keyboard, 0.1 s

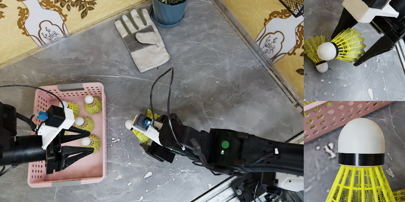R -5 638 120, -65 70 29, 40 -1 92, 63. L -154 543 84, 87 45 19, 36 -35 -86, 46. Camera 745, 0 95 33, 100 0 0

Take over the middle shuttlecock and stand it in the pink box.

R> a2 r1 w1 i2 q4 j1 x5 L> w2
